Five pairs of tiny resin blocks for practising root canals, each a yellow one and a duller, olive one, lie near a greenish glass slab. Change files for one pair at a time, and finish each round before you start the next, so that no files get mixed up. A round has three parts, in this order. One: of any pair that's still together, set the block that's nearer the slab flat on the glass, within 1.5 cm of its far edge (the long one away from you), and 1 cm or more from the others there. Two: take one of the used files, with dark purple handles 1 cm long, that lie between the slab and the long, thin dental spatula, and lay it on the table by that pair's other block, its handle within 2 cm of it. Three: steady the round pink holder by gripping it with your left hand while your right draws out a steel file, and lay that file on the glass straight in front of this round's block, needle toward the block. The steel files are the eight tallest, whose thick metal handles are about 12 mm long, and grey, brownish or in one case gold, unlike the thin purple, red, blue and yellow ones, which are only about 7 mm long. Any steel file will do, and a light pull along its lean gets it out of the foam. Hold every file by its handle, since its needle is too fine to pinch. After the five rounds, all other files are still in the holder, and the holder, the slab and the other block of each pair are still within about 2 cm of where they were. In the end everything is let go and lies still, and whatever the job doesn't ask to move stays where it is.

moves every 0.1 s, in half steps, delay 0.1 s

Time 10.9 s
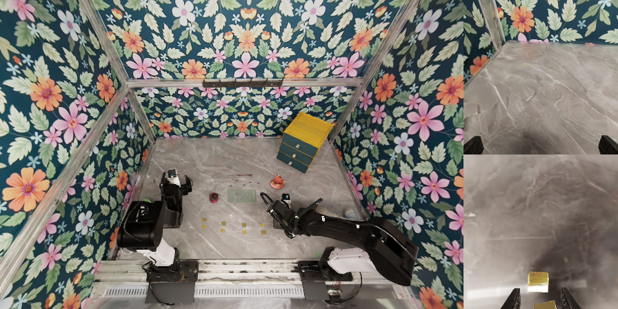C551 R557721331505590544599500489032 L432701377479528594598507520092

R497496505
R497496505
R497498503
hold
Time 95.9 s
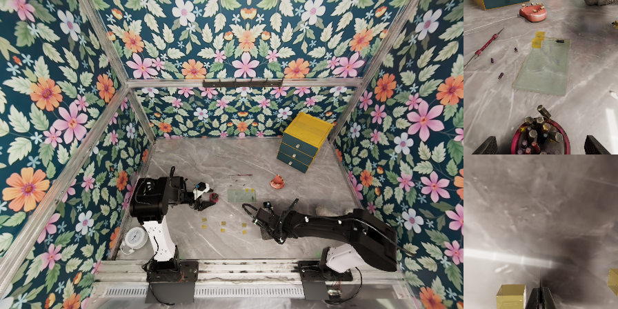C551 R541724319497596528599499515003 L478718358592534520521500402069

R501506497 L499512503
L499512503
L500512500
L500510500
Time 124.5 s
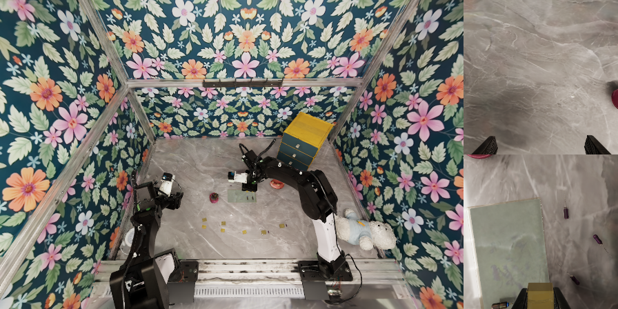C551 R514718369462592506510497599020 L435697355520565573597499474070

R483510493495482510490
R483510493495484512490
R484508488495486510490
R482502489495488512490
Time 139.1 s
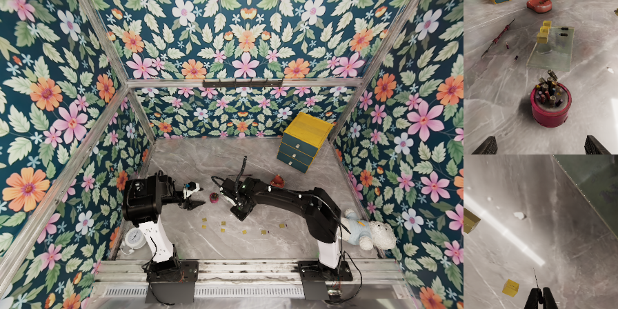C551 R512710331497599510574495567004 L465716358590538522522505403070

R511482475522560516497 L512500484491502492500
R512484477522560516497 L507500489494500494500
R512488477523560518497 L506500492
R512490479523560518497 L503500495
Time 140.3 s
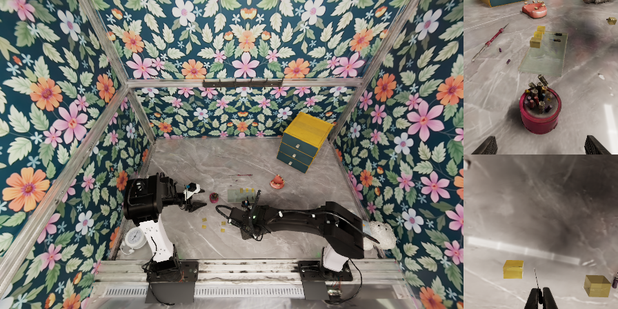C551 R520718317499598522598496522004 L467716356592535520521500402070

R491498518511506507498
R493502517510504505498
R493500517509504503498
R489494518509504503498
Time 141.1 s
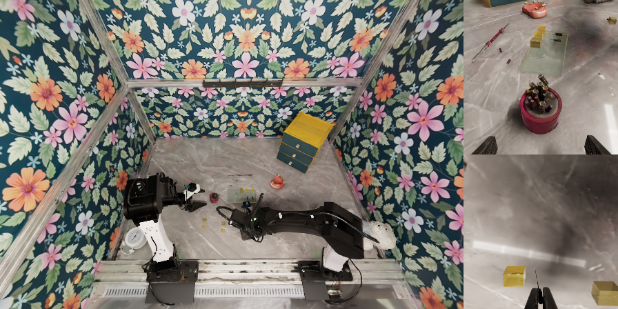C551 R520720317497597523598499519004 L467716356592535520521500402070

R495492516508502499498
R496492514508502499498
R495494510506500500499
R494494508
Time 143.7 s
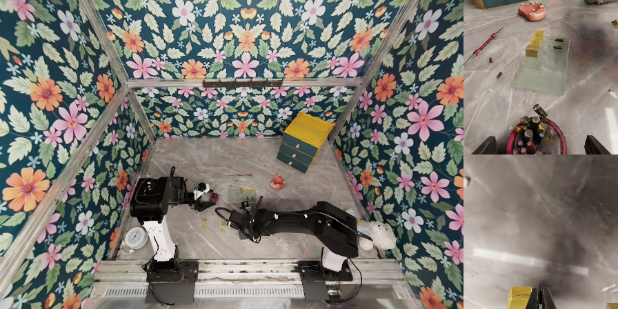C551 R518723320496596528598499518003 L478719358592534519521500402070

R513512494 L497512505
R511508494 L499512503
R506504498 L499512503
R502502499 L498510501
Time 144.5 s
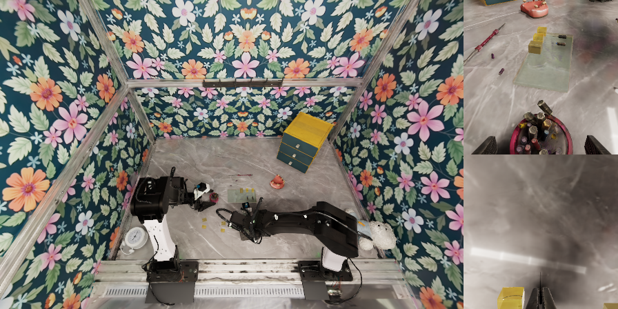C551 R519725319497596527598498518003 L477720359591535520522500402070

hold
R500500500500500500514 L500500500500502500468
R500500500500500500510 L500500500500502500468
R500500500500500500506 L500498500500502500483
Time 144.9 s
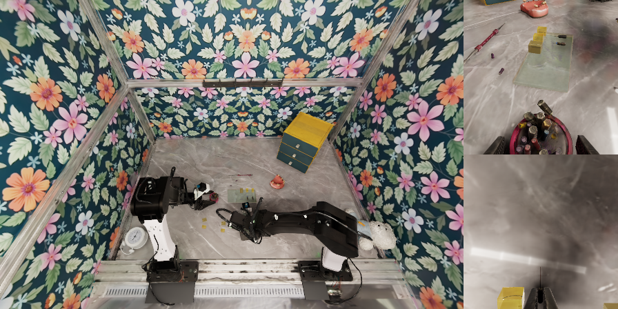C551 R519725319497596527598498518013 L477720359591535520522500402044

L501498502500500500494
L501498502500500500494
L501498502500500500494
L501498502500500500504
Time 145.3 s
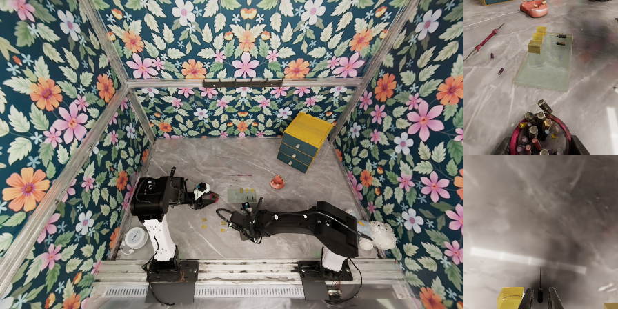C551 R519725319497596527598498518012 L477720359591535520521500402045

R502470499
R504440499497500499500
R501412502
R494386506499502504500
R496384506499504504500
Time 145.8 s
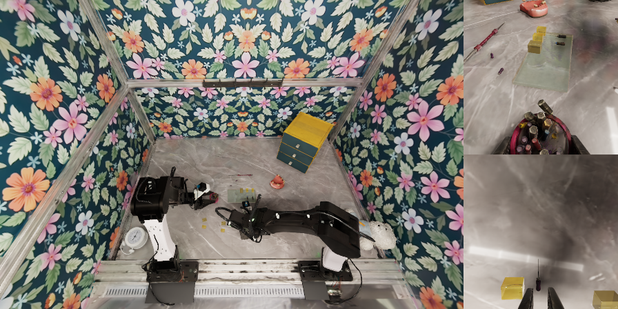C551 R519719319498596527598497518012 L477720359591535520521500402045

R494396513489512506500
R490406520481520506500
R493432519481520506500
R488464521477526507500
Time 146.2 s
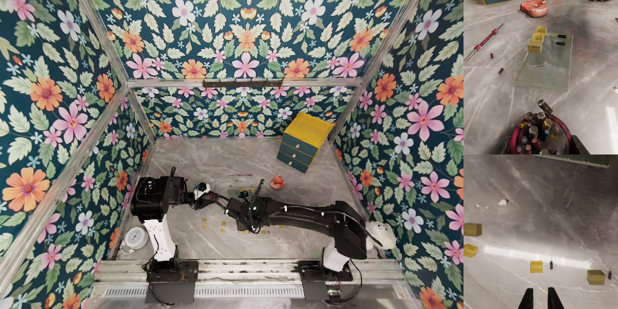C551 R514701324492597525599505512012 L477720359591535520521500402045

R483494518469528508500
R469500529466534511500
R460492538466538517500
R455486535467538521500
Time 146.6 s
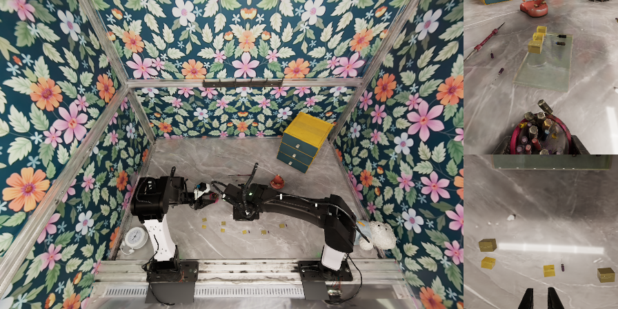C551 R510702330492599513600509496012 L477720359591535520521500402045

R453486532465538522500
R453488532462538520500
R452490534462540520500
R452490534462540520500
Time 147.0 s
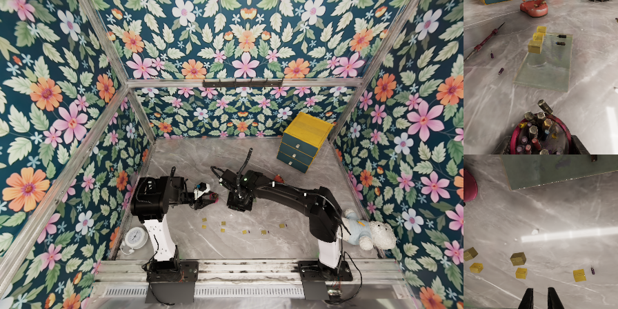C551 R503702338483599501596517476012 L477720359591535520521500402045

R453490532462540520500
R452488532462540520500
R452488534463540522500
R452490534462540520500
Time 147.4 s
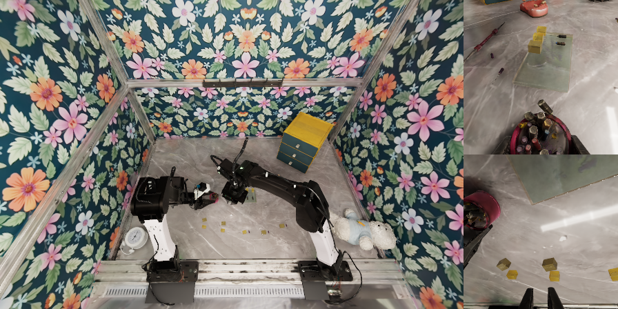C551 R496702344475596492588520457012 L477720359591535520521500402045

R454490534462540520500
R451490537463540522500
R449488537463540522500
R450488539463540522500
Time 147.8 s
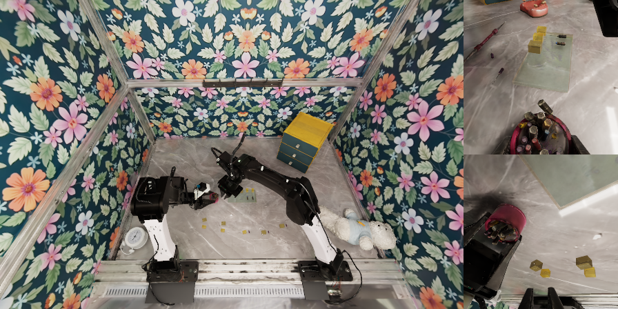C551 R488703352462591483574519436012 L477720359591535520521500402045

R448488540464540524500
R456502533465534522500
R462512527470530518500
R466516524476524516500
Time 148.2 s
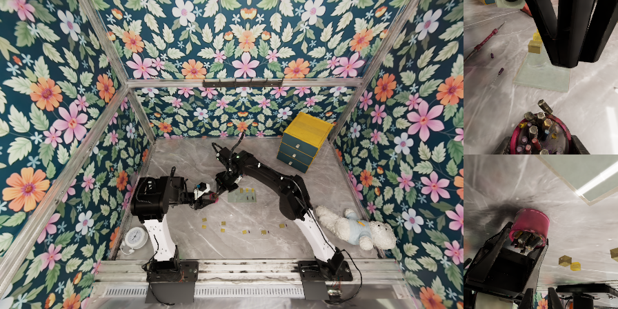C551 R483705357453586478562514423012 L477720359591535520521500402045

R471510520482518516500
R471504514488512514500
R475500508494506513500
R477504501494504508500
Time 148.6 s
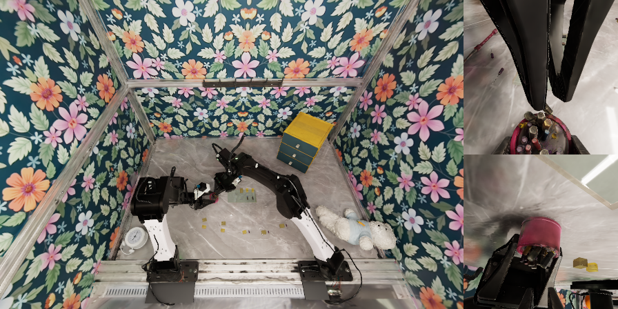C551 R480709359448582477554511417012 L477720359591535520521500402045

R480508496496502506500
R481510493496500506500
R483512493496500506500
R482512489495500504500
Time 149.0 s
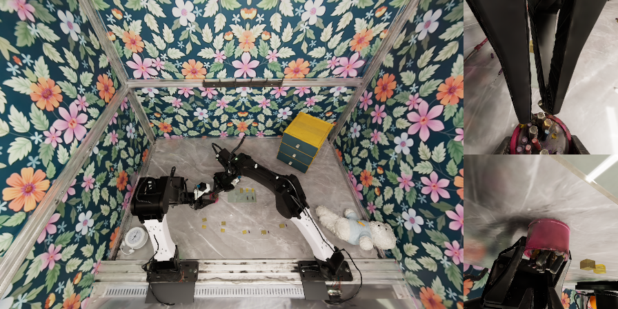C551 R478710360446581478553512416012 L477720359591535520521500402045

R484510488495498504500
R487506492495498504500
R490502495495498504500
R492498496495500504500
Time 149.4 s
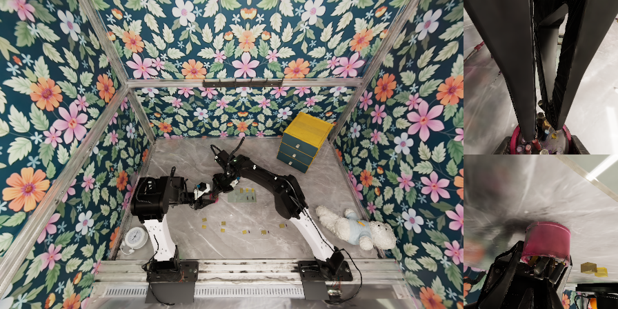C551 R477712360446581477553511416012 L477720359591535520521500402045

R491494497496500506500
R491492497497500505500
R491492497
R493494498
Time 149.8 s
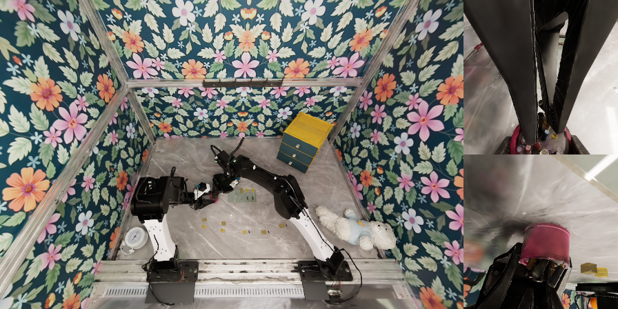C551 R477712359446581476553511416012 L477720359591535520521500402045

R495496497
R496496499
R497498499
hold
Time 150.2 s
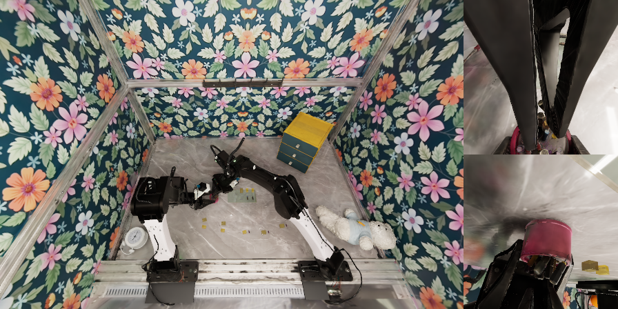C551 R476712359445580476553511416012 L477720359591535520521500402045

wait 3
R501500497
R501502496
R498506494
R496512493
R496510495
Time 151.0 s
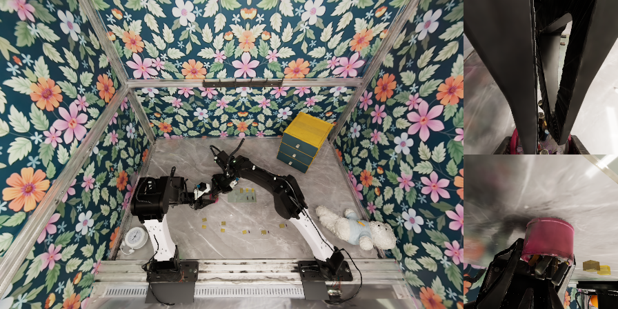C551 R475712359444580476553512416012 L477720359591535520521500402045

R499508496
R503508497
R506510498
R506510498
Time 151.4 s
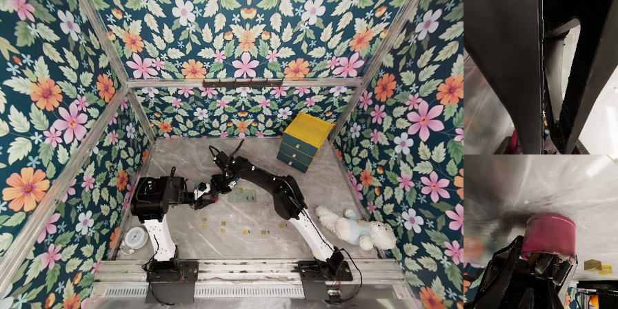C551 R475712358444579476553512416012 L477720359591535520521500402045

R506510498
R504506499
R504502501
R503502501
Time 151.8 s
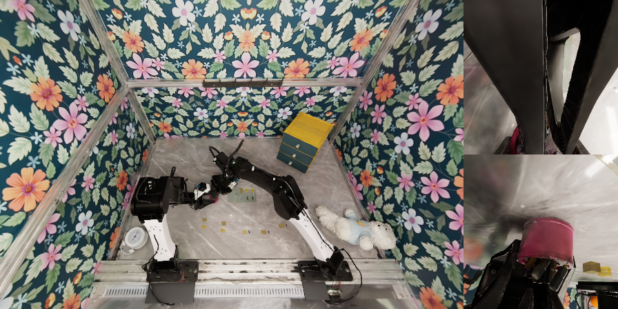C551 R475713358444580476553511416012 L477720359591535520521500402045

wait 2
R498504501
R496506501500500500500
R496508499
R494510500
R493512498
R492514496
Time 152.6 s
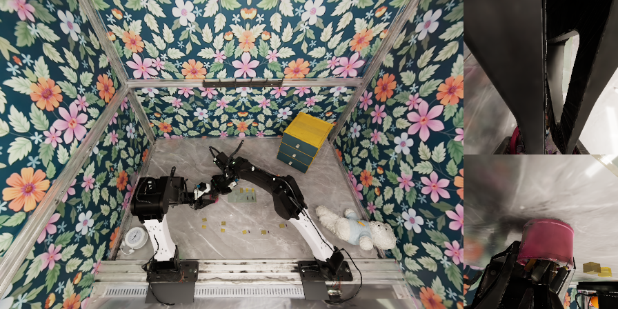C551 R475713358444579476553511416012 L477720359591535520521500402045

R492514496
R495514497
R497514499
R497514499
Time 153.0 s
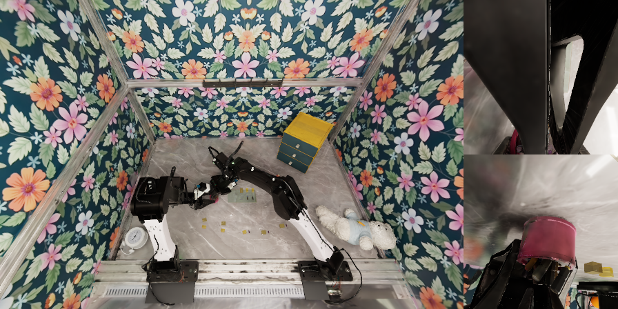C551 R474713358444579476553512416012 L477720359591535520521500402045

R498512501
R498510501
R498506501
hold
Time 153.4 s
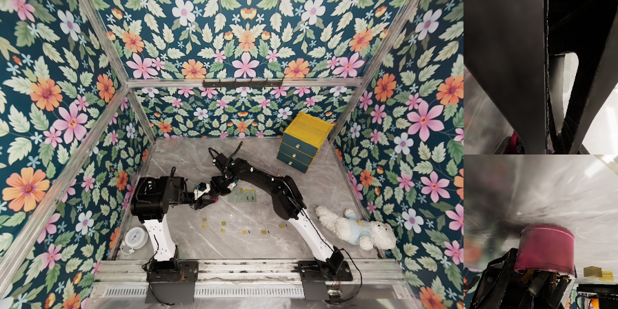C551 R474715357445580475553510416012 L477720359591535520521500402045

R498496501
R498496501
hold
hold
R499496503
R501496502
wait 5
R500498500500500500489
R500498500500500500489
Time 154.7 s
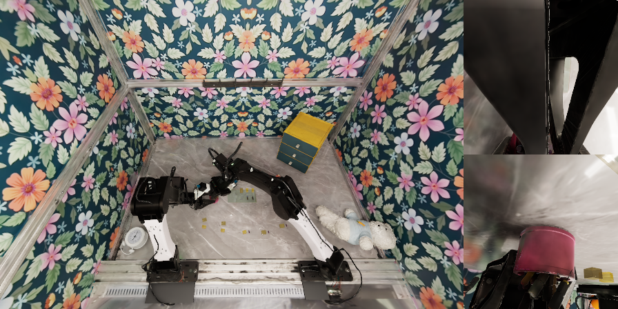C551 R474715358445580476553511416003 L478720359591535520521499402045

hold
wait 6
R500494500
R502488499497498499499
R501484497
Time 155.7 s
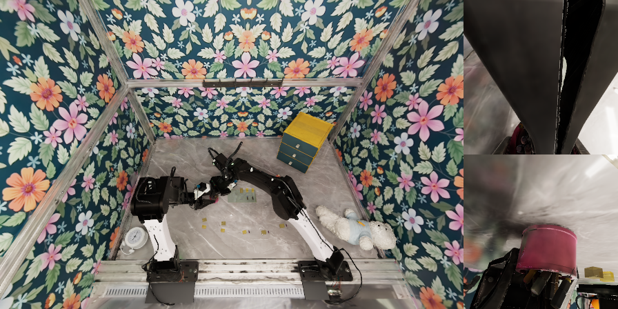C551 R474714358445580476553511416002 L478720359591535520521499402045

R503484497
R510492497495500504499
R513492502495500510499
R515482501492500521499
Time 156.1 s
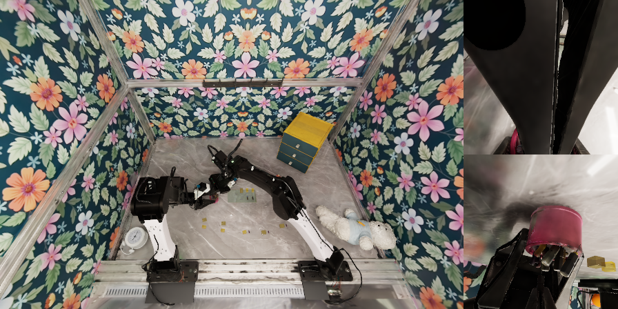C551 R474712358444579476553511416002 L478720359591535520521499402045

R511458503492500534499
R510436512496502541499
R505428515498500545499
R494432514501500537499
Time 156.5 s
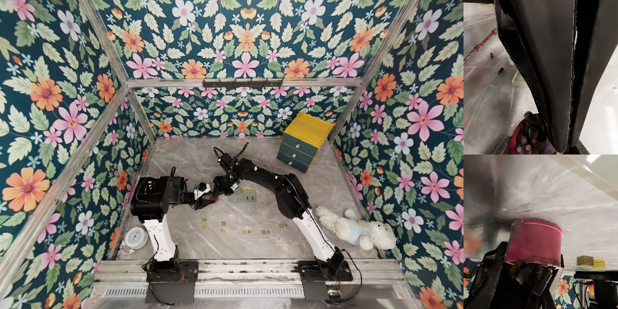C551 R477713357437572471551510415002 L478720359591535520521499402045

R490442507503498528499
R490454503504498520499
R496462499502498514499
R497466499502498512499
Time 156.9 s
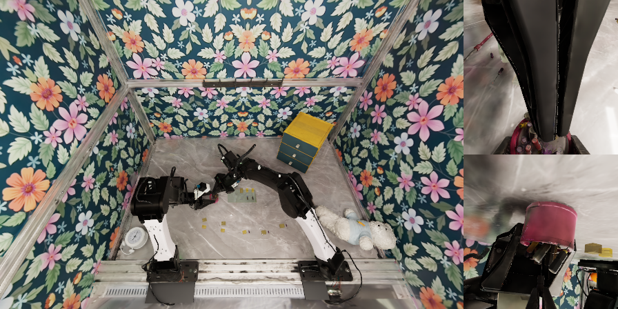C551 R476709358431566471550515415002 L478720359591535520521499402045

R499466498501498510499
R500468500503500510499
R501478502502500506499
R501490504
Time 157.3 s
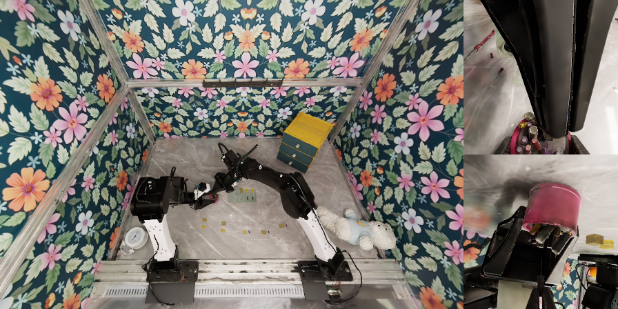C551 R476704357428563471550518415002 L478720359591535520521499402045

R501502504
R501506504
R501506502
R498506501
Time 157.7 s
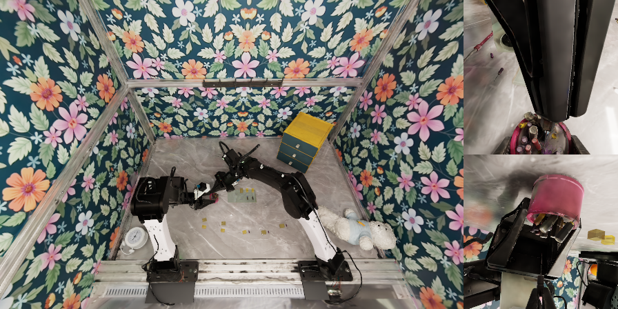C551 R476704358427562471549519415002 L478720359591535520521499402045

R498506501
R498506501
R500506500
R500508500
R502510499
R502510499
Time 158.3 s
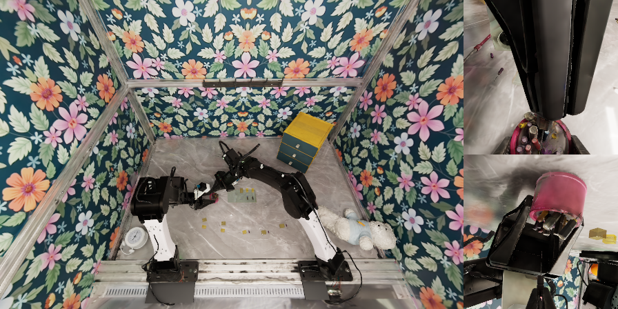C551 R476703358427562472549519415002 L478720359591535520521499402045

R501512497
R502510499
R500510500
R500510500
R500508500
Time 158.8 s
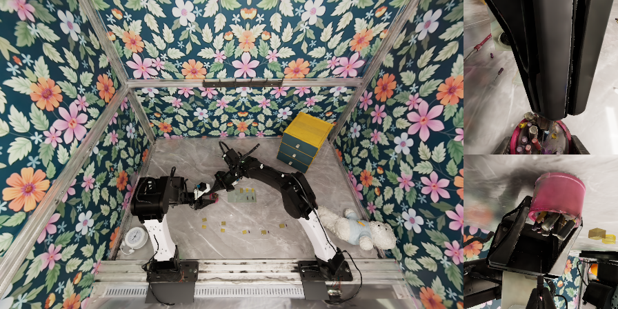C551 R476704358428563471549518415002 L478720359591535520521499402045

hold
hold
hold
R511486503 L500500500500500500526
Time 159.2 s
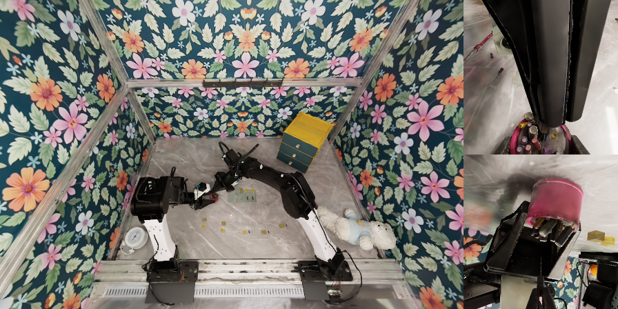C551 R476704358428563471549518415002 L478720359591535520521499402045

R524472503 L500500500500500500526
R531470498512494492499 L500500500500500500516
R536464495527484485499
R534460493537480484499 L475484495
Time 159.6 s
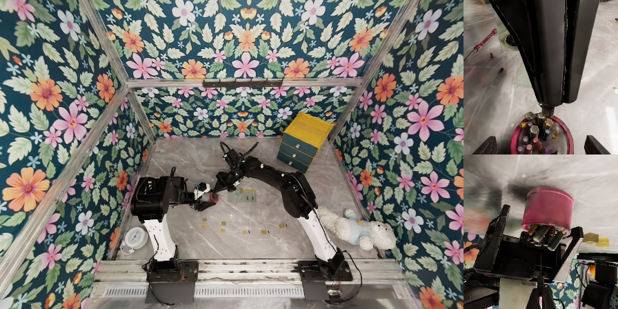C551 R479705358431566471551515415002 L478720359591535520521499402069

R532462494539478485499 L451466491
R534470493539480483499 L432452484
R536472493540478481499 L441438479493494504500
R533468492546476481499 L462432468484488509500
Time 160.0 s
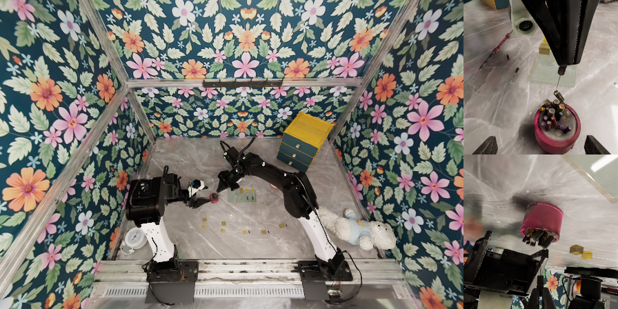C551 R484705359440576475560522423002 L468713361590536524525504403069

R525462492539478485499 L485448467482490508500
R527460493541476485499 L478472478478482516500
R532466494545476482499 L465506482469472520500
R539470496550474478499 L453516486464460526500
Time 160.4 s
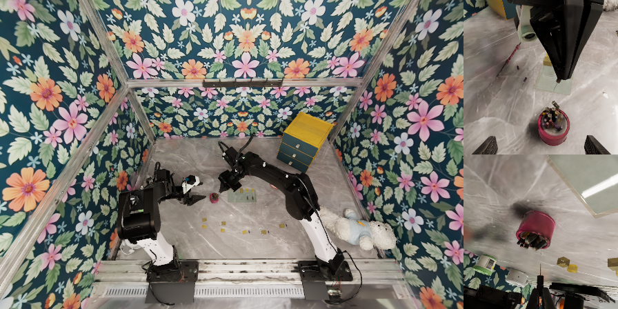C551 R487704358448584482568527432002 L466702359587539528529504404069

R542470495551472475499 L448512487467454527500
R542474495553472475499 L444510490468450525500
R544480499552472473499 L440512496472448524500
R544484501552472473499 L437512495473446521500
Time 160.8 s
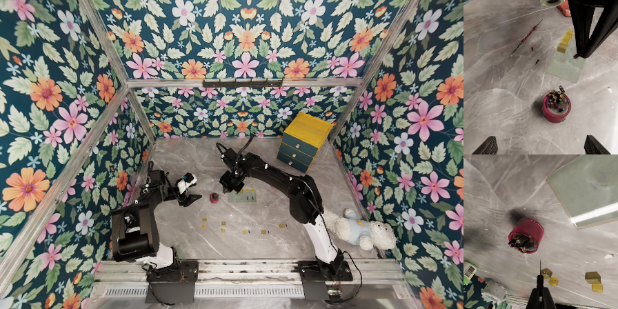C551 R492703357462592495580531449002 L459699358574553541550498413069

R542482506555472474499 L438510497476444518500
R542480507555472474499 L436508495480442515500
R539478511555472476499 L434508496483440514500
R538476513557472475499 L432510497487440511500
